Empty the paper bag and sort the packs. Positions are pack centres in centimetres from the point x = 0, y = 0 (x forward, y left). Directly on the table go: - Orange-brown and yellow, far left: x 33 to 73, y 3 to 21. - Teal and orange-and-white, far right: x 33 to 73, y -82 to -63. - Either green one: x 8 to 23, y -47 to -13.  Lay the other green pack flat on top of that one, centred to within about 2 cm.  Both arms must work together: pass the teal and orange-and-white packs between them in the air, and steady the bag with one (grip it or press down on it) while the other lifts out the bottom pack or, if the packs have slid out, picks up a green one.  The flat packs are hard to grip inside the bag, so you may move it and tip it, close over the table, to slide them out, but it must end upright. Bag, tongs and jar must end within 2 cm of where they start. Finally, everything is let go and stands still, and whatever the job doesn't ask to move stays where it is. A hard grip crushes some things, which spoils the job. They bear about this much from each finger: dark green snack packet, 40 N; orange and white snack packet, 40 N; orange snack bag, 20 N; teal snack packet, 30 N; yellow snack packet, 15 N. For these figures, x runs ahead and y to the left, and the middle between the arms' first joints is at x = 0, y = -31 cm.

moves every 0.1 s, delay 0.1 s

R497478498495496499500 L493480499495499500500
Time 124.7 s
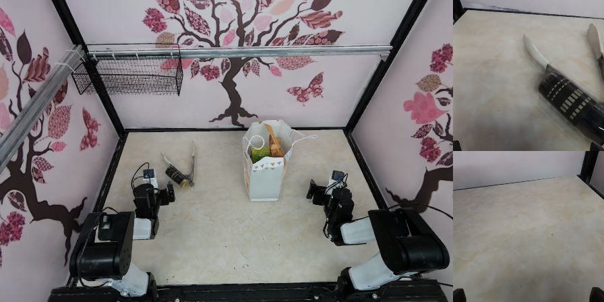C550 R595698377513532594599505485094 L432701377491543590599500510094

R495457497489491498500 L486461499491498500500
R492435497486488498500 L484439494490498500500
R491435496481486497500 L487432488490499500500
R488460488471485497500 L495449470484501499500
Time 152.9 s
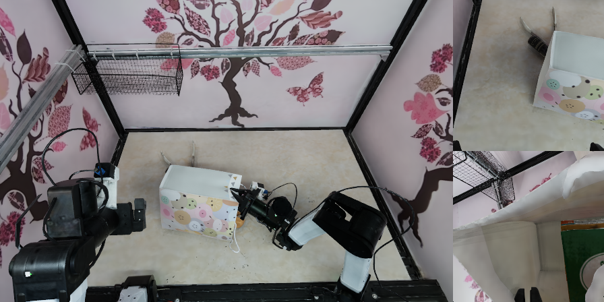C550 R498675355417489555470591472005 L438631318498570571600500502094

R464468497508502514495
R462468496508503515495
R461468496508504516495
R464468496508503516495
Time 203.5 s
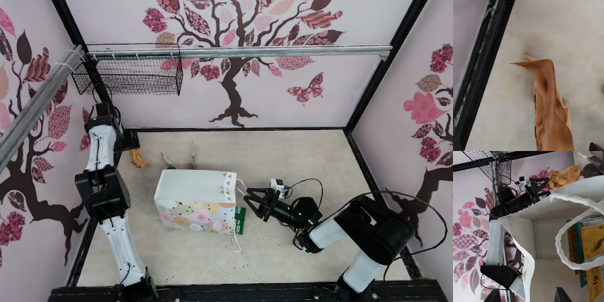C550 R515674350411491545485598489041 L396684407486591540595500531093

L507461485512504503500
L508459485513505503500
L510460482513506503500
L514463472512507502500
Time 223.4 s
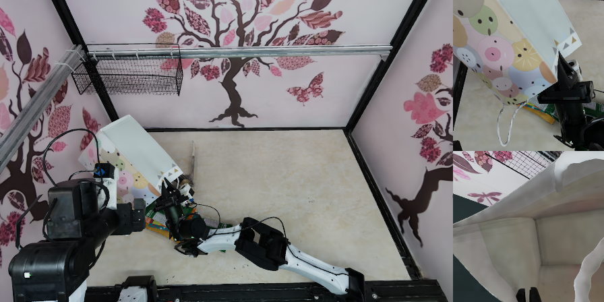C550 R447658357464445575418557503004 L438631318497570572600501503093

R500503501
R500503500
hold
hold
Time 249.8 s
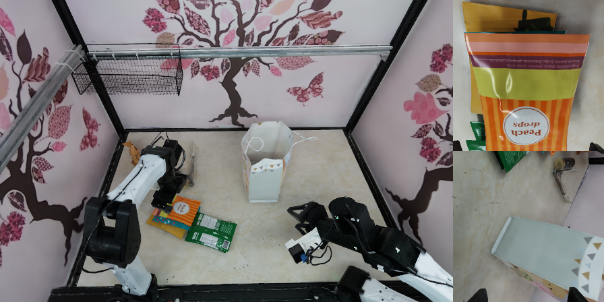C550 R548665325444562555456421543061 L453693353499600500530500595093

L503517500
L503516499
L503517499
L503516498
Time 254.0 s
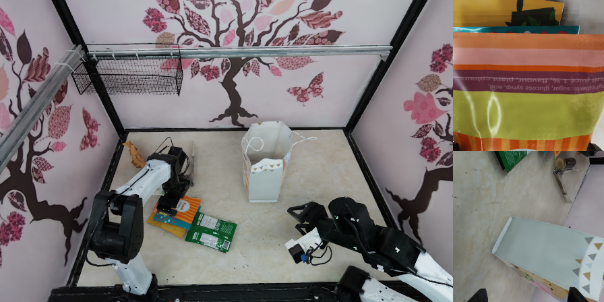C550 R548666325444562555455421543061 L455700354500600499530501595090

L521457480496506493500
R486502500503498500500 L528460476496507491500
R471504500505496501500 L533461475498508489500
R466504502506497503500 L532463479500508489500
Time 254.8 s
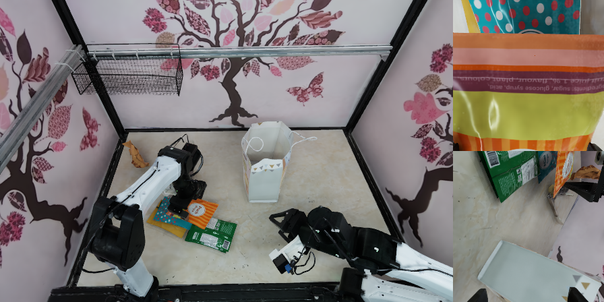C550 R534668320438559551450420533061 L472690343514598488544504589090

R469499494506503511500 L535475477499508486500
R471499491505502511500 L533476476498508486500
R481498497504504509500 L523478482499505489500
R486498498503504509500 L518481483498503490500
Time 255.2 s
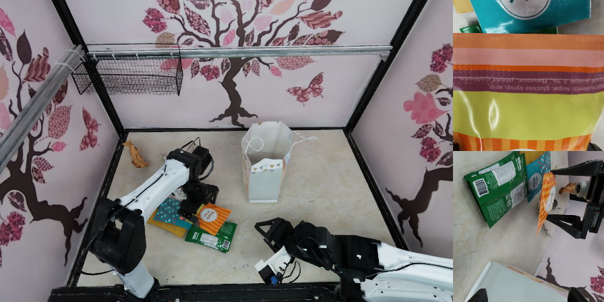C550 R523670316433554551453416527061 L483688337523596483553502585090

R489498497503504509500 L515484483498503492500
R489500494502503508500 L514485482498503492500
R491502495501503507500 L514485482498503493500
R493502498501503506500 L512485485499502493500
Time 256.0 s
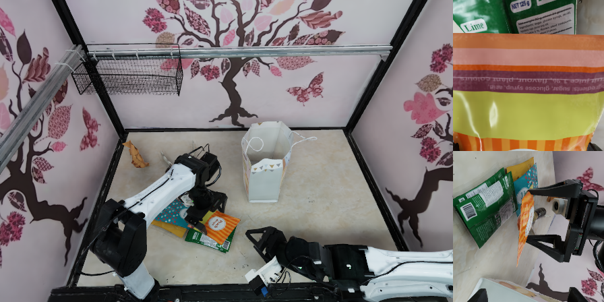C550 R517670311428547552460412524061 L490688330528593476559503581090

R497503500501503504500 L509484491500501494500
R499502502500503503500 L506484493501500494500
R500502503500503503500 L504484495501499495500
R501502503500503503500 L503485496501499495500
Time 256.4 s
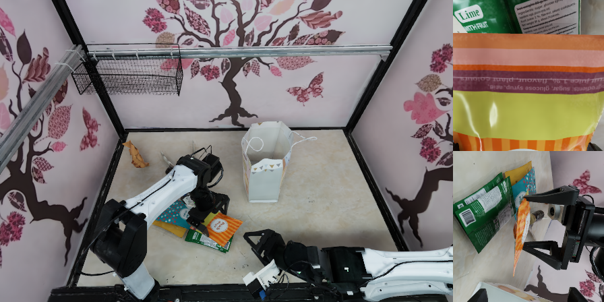C550 R516670309428546552461411523061 L491688329530592474560503580090

R501502503500502503500 L503484497501499495500
R501502503500502503500 L503484497501499496500
R501502502 L502486497501499496500
R501500502 L502489498
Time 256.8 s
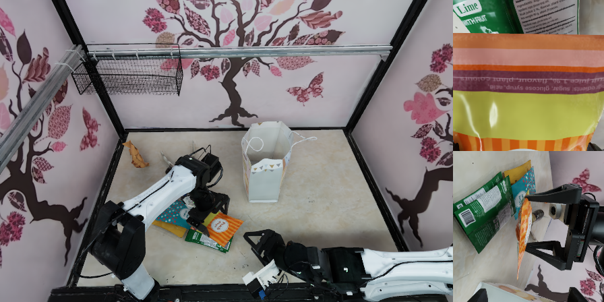C550 R516671310428545552462411524061 L492686329532591475560501580090

R501498502 L501493499
R501498501 L501496500
L501497501
L501498502
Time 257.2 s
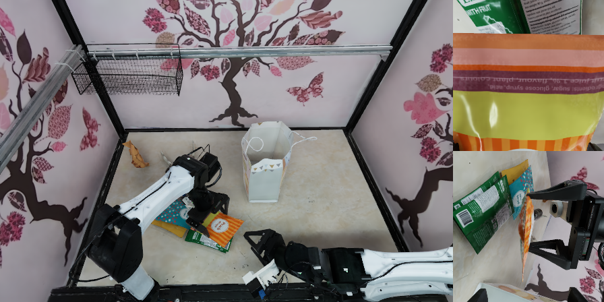C550 R516670310427543553464410524061 L492685327534591474559501580090

hold
hold
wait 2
R490507507
R481512514
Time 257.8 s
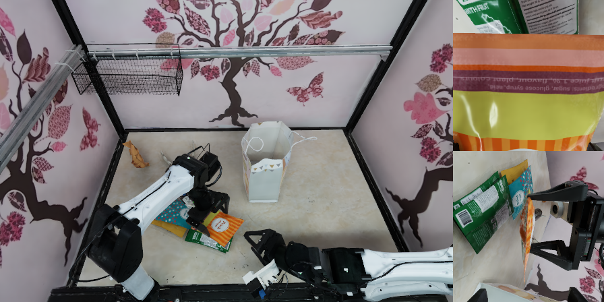C550 R516670310427543553464410524061 L492684328534591475559500580090

R472517520
R467516520
R465513518501496501500
R463507518501496504500
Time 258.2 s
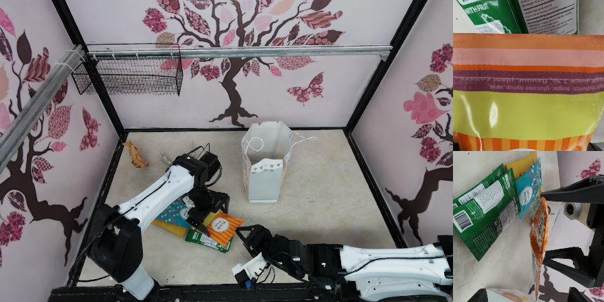C550 R509678317431547555461412527061 L492684328534591475559500580090

R471498511502496505500
R479488505502496506500
R485485501502496505495 L506499496
R488486501502496504495 L504499498
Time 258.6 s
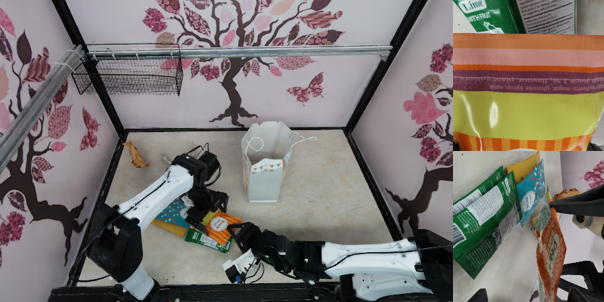C550 R504682320430547554462412527060 L492684328533591476559500581090

R490488501501497503490
R491489501501497502490 L499501501
R493491501501498501490 L498502501
R496495500501499500493 L498502501
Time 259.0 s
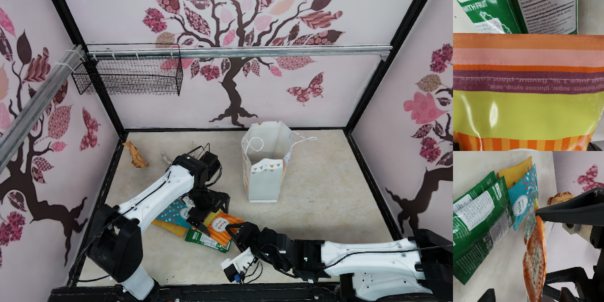C550 R502680320428544553464410525047 L493684328535590475559500580090

L498502501
L498502501
L498502501
L498502501
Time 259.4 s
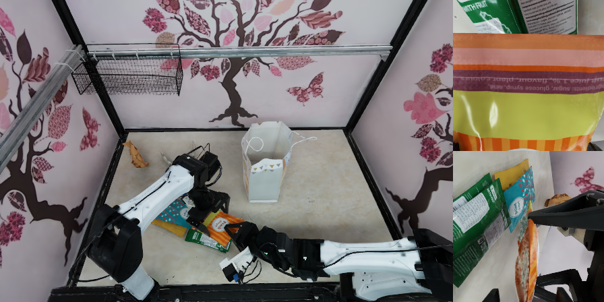C550 R501679320427544553463410524043 L493684328535590475559500580090

R500501500500500500495 L499502500
R500501500500500500495 L499502500
R500501500500500500490 L499502500
R500500500500500500490 L498502501
R500500500500500500490 L499501501
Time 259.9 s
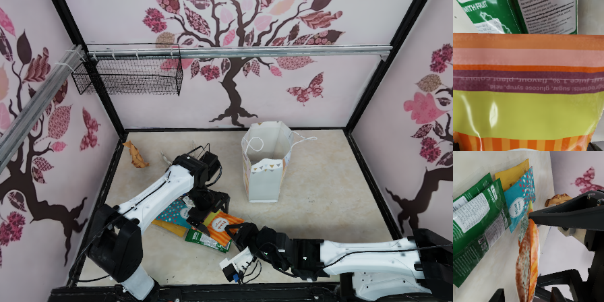C550 R501679320427544553463410524033 L492684328535590475559500580090

R500500500500500500493 L499501500
R500500500500500500495
hold
hold
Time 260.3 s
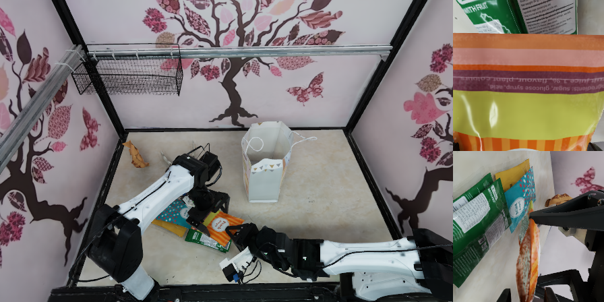C550 R501679320427544553463410524025 L492684328534591475559500580090

hold
R501500500500500500495
R501500500500500500505
hold
R501501500500500500505
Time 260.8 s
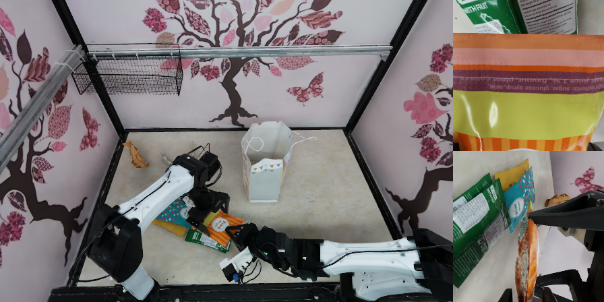C550 R501679320427544553463410524023 L492684328534591475559500580090

hold
hold
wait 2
L500501500500500501514
hold
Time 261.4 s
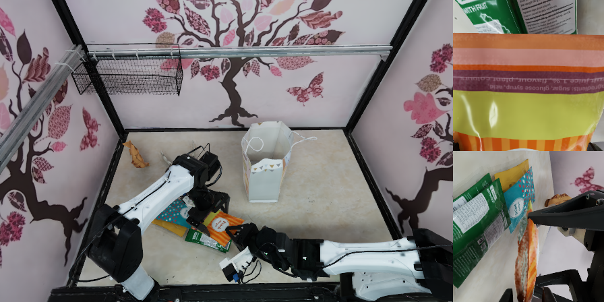C550 R501679320427544553464410524023 L492684328534591475559500580090

hold
hold
hold
hold
hold
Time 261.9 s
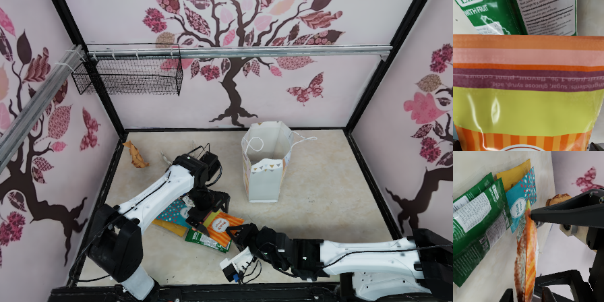C550 R501679320428544553463410524022 L492684328534591475559500580093

R499498500
R499497500 L495486503
R499497500 L490472507
R499497500 L489466508
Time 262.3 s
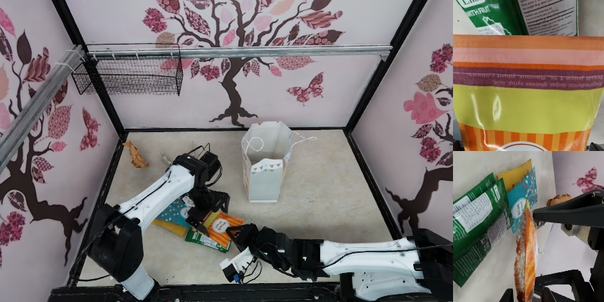C550 R501680320428545553463411524022 L492683328533591475559501581093

R513492498499497498500 L479479514502498503500
R526486496498494496500 L470497515503495507500
R538481494497491494500 L464509519504493511500
R531490493497492493500 L473508516504495508500
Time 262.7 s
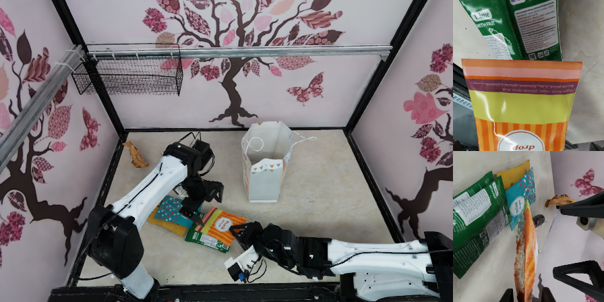C550 R505675320426544551463410524022 L486677334532593480554499584093

R532503488496491489500 L471509516504495509500
R535510486494491487500 L468511518505494510500
R542506485494491487505 L462513522506492511500
R533503488495493491500 L471511517505495509500
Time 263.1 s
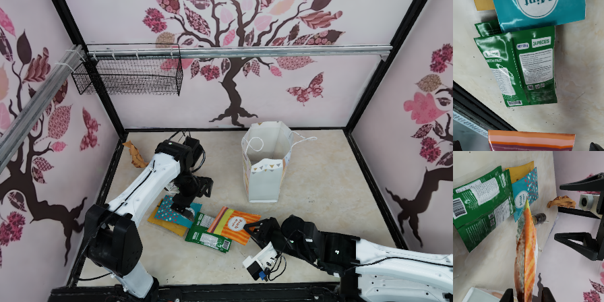C550 R514672319425548546458412523022 L479678339526596486549500587093

R533509488493495489500 L469510516505495510500
R535515489491497486500 L466510517505494511500
R542515490490500485500 L458512519505491512500
R542512493490502486500 L454512519506490513500
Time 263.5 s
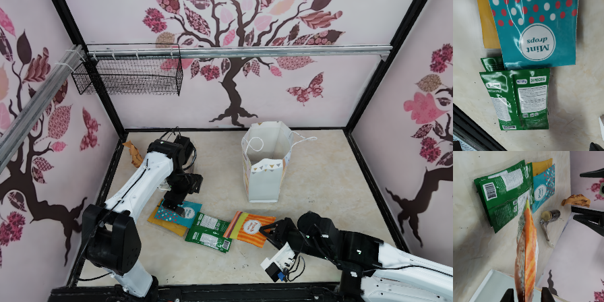C550 R528673317429557542450418527021 L468681345516598492540500592093

R538511494490504486500 L453511518506491514500
R536514496490506485500 L453510517506491514500
R540510494488508484500 L467506512504494511500
R546505494487510484500 L480504507503497507500
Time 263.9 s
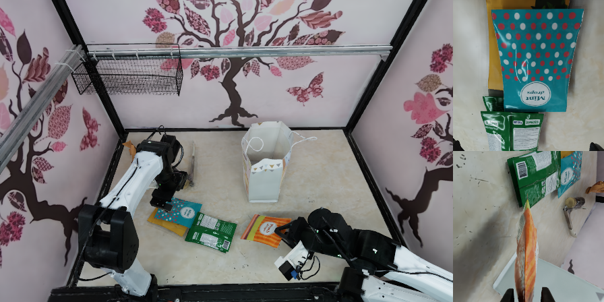C550 R538675318438566542444425535021 L456684349506600497530501595093

R539501493489509487500 L492503504502500504500
R540498491489510488500 L495503502
R543496489488511488500 L496503501
R541494491490512490500 L496502500
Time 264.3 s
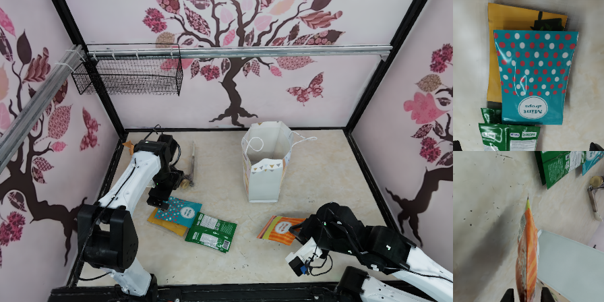C550 R550675318451576543441435548021 L452685351501600500528500596093

R540496496491515492500 L497501501
R539499499492517494500 L498500501
R541502505494522496500
R539504507496522498500
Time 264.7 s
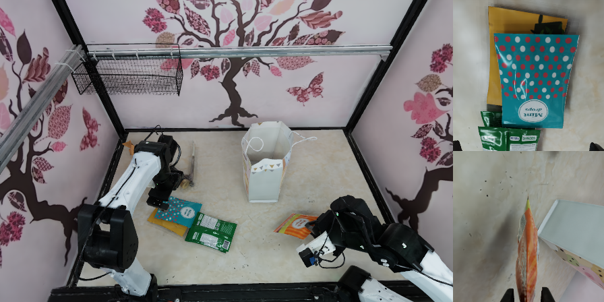C550 R562672321464580548450440562021 L451685351500600500528500596093

R537506506497522499500
R536510506497522499500
R535514505496522499500
R535515505497522500500
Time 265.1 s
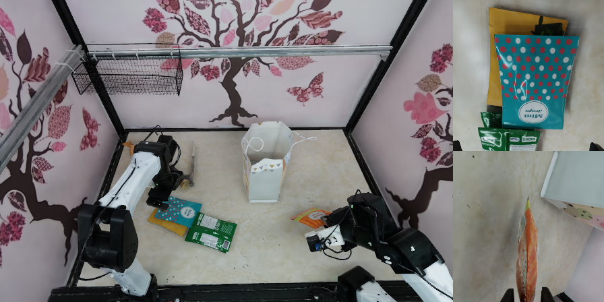C550 R575672326477579558469438572021 L451685351500600500528500596093

R532507515500521501500
R528499524504520502500
R516496521504512501500
R509497528504507501500
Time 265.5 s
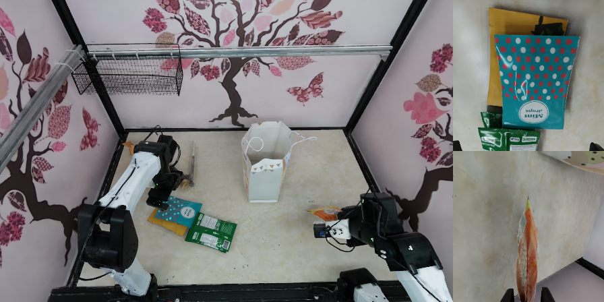C550 R586673330492577563488436576021 L451685351500600500528500596093

R508498534504506501500
R511497543505508501500
R507498534504505501500
R507496535506504501500
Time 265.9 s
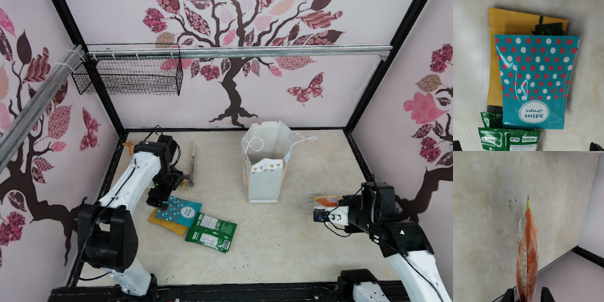C550 R589672340497574567494433574021 L451685351500600500528500596093

R509496538507504501500
R511497544507505501500
R506499535505503501500
R506499536506502501500
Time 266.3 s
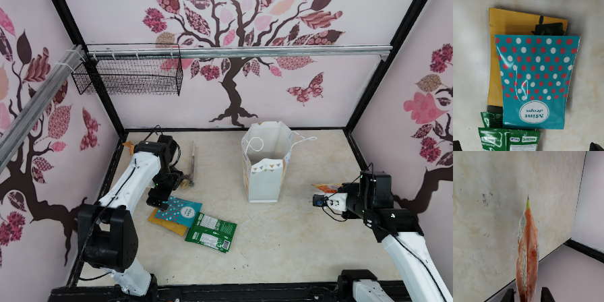C550 R592672351501571570498430571021 L451685351500600500528500596093

R508498538508503501500
R511499545509504501500
R508500535506503500500
R509502535507502500500
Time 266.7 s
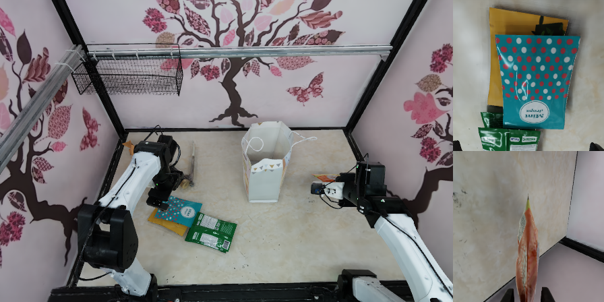C550 R595674362503568573501427568021 L451685351500600500528500596093

R511502537508503500500
R514506544508504500500
R510505534506502500500
R510506534506502500500
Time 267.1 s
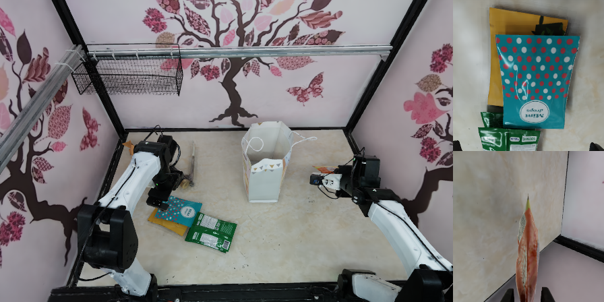C550 R598678373506566575503424566021 L451685351500600500528500596093

R512505536508503500500
R514511542508503500500
R511507533507502500500
R511507532507502500500
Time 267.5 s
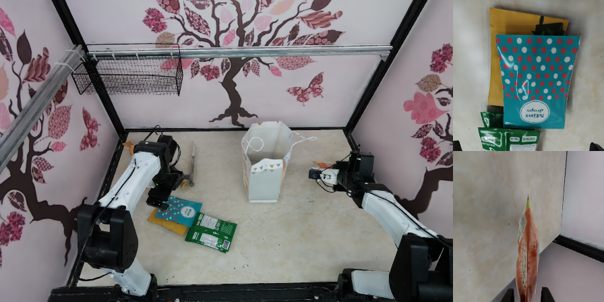C550 R602684382508564577505423564021 L451685351500600500528500596093

R511508533508502500500
R513516537507502500500
R510511530506502500500
R511508531507501500500
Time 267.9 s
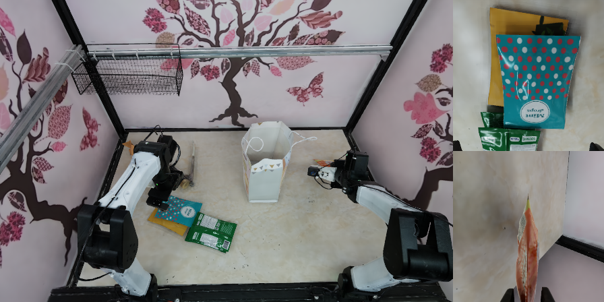C550 R605692390510563577506422562021 L451685351500600500528500596093

R512505536509501500500
R515511542509502500500
R510506533508501500500
R509502535509501499500
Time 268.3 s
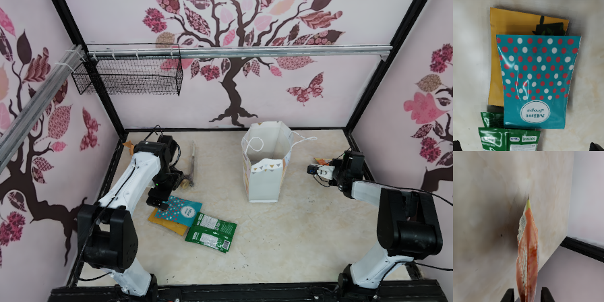C550 R608698398512560579507420559020 L451685351500600500528500596093

R510506537508501499505
R514511545509501499500
R512509534506501500500
R511514530505501500500
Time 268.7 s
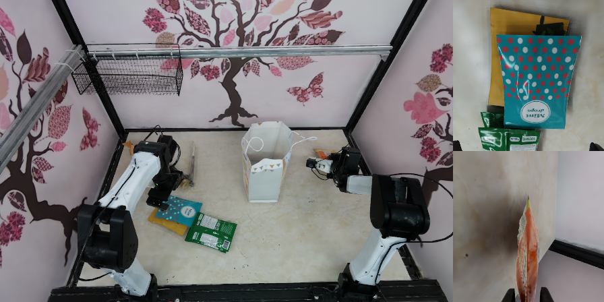C550 R611700410514552584506415552019 L451685351500600500528500596093

R509520531504501500500
R510526538505501500500
R508524527
R505521511
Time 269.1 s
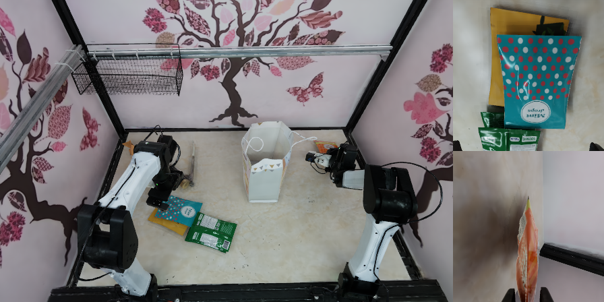C550 R614703421515544589505410544019 L451685351500600500528500596093

R503519500496501501500
R502521498493500502514
R502525498491500502514
R502526498492500502523
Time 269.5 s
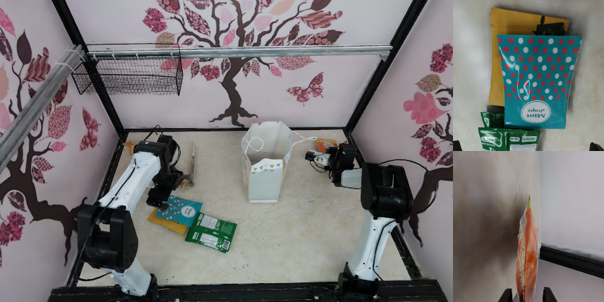C550 R614704423515543589505410543028 L451685351500600500528500596093

R502523499493500502515
R499517485487500503517
R496513471479500504509
R494499462478500504509
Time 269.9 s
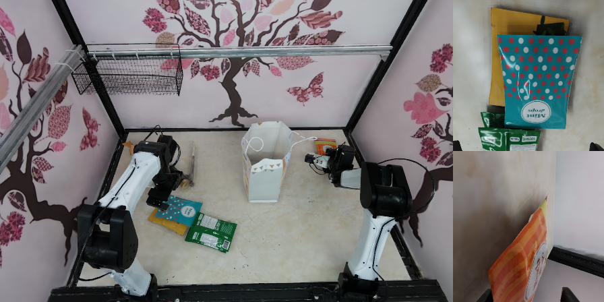C550 R614709421515550586507413549053 L451685351500600500528500596093

R494482458482500504505
R494479460486500503500
R494489463487500503500
R495502466486500503500
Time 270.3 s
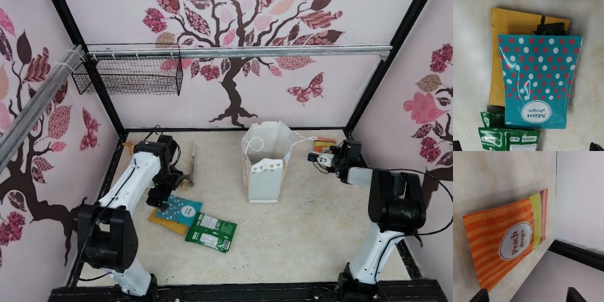C550 R613698413514556581508417556059 L451685351500600500528500596093

R495507469487500503500
R496506473489500502500
R497504477491500502500
R497503480492500502500
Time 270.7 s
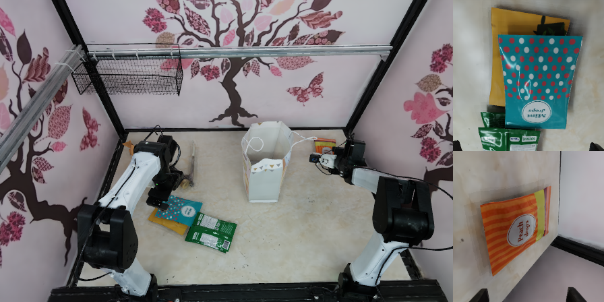C550 R612695407514561578508420560059 L451685351500600500528500596093

R498505482492500502500
R498505482492500502500
R498505482493500502500
R498505483493500502500
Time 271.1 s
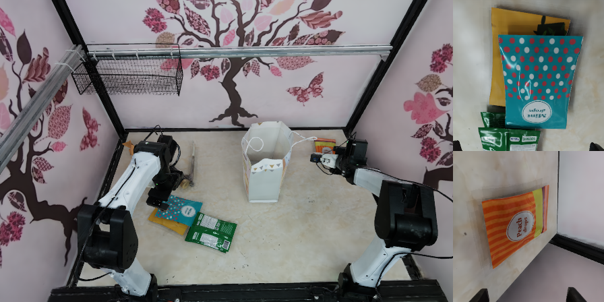C550 R612692405513561578508421561059 L451685351500600500528500596093

R498506484493500502500
R498509486493500502500
R498511487493500502500
R499511488494500502500
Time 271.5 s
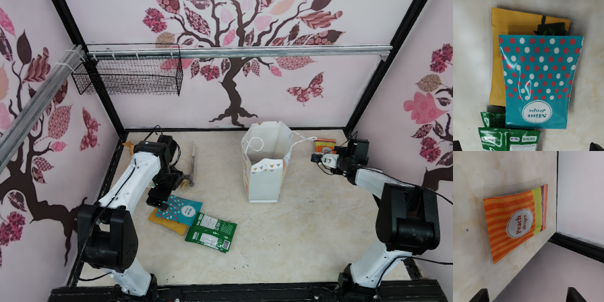C550 R612691404513562578509421561059 L451685351500600500528500596093

R499511489494500502500
R499510489494500501500
R498508491495500501500
R498506493496500501500
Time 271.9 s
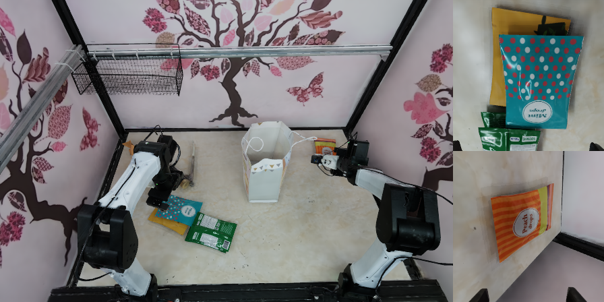C550 R612692402513564576509423563059 L451685351500600500528500596093

R499504496
R499503499
hold
hold
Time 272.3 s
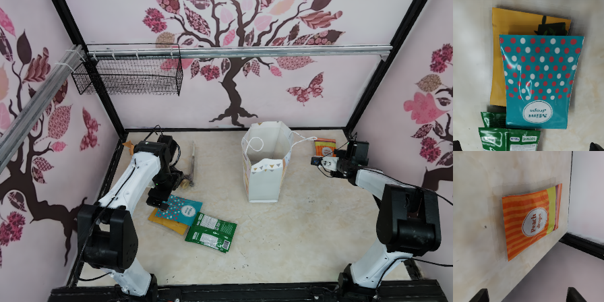C550 R612693401513566574509425565059 L451685351500600500528500596093

hold
L505513504
L509526508
L513534512
L512530514
